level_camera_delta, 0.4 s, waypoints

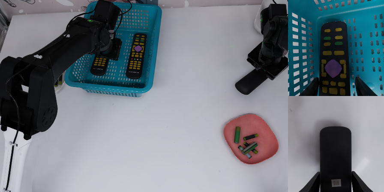R 368 693 461, 25 95 16, 62 -3 -79, 49. L -158 688 552, -10 87 47, 96 20 -17, 57. Camera 724, -3 88 47, 100 3 0

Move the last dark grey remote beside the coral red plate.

R368458420504501499457 L508449469502506497499
